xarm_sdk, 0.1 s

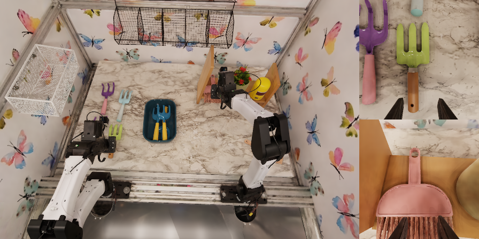R 483 -199 128, 70 3 -71, 3 -100 -2, 38. L 185 303 98, 46 1 -89, 2 -100 0, 44. Camera -126 -6 914, 48 0 -88, 3 -100 2
right.set_servo_cartesian([483.2, -199.0, 128.4, -178.4, -44.5, 0.4])
right.set_gripper_position(344)
left.set_servo_cartesian([184.5, 303.2, 98.2, -179.9, -27.3, 0.9])
left.set_gripper_position(397)

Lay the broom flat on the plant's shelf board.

right.set_servo_cartesian([455.3, -192.1, 139.8, -177.0, -46.9, -1.2])
right.set_gripper_position(350)
left.set_servo_cartesian([184.3, 303.2, 98.0, -179.9, -27.3, 0.9])
left.set_gripper_position(405)
